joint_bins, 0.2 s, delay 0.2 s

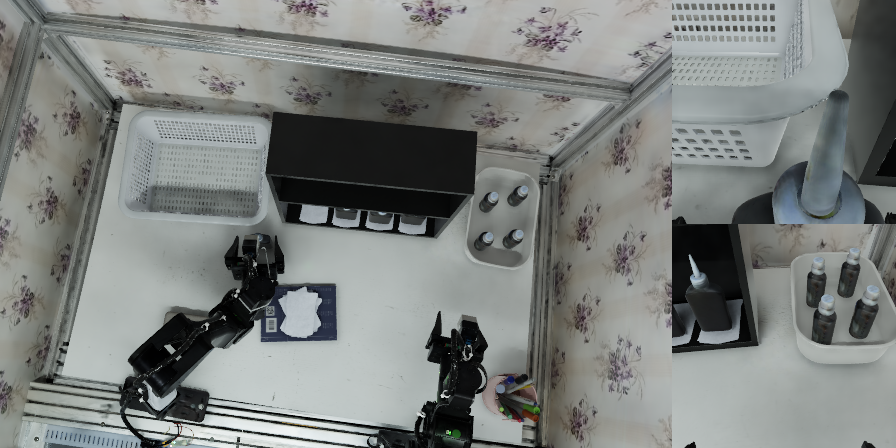R joints -2 44 30 -12 0 0, 295 -307 195, 91 -1 -42, -1 -100 0, 71. L joints -34 110 35 49 -42 -19, 404 168 57, 93 19 -32, 20 -98 0, 86. Camera 157 -62 1481, 22 4 -97, 20 -98 1

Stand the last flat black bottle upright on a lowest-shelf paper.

128 128 128 128 128 128 190 128 137 125 145 127 134 234
